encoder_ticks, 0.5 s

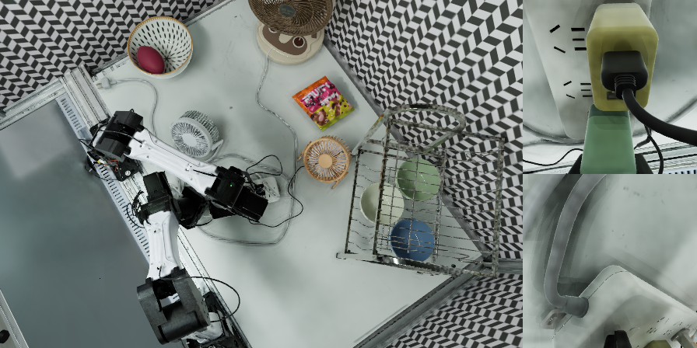R joints 78 106 66 -45 29 -38, 146 8 43, 48 -4 -88, 80 44 41, 0. L joints -58 123 103 -80 5 -37, 184 -16 93, -18 9 -98, -35 -94 -2, 26. Camera 214 -183 1089, 11 17 -98, 84 -54 0
2940,3250,2797,1531,2380,1617,0,1389,3446,3217,1134,2106,1624,26

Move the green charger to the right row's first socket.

2939,3264,2785,1514,2356,1618,0,1389,3451,3215,1182,2093,1613,15
